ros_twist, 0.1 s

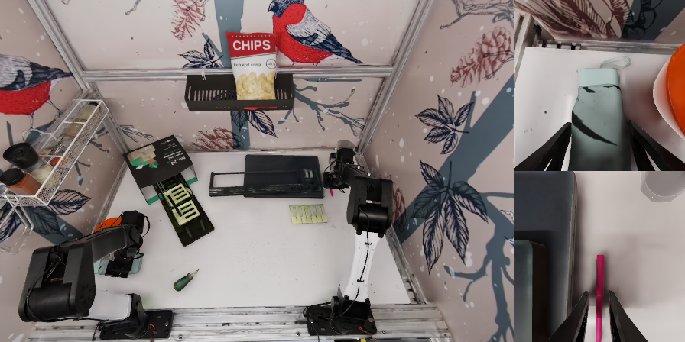R 524 -384 18, 48 -1 -87, -3 -100 -1, 24. L 184 428 21, -4 58 -81, 100 6 0, 72. Camera -131 -52 874, 65 -1 -76, -2 -100 0

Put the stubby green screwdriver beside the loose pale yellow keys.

right_twist: {linear: {x: 0.006, y: 0.000, z: 0.039}, angular: {x: -0.01, y: -0.03, z: 0.00}}
right_gripper: {position: 0.024}
left_twist: {linear: {x: -0.010, y: -0.005, z: 0.017}, angular: {x: 0.00, y: 0.00, z: 0.00}}
left_gripper: {position: 0.072}
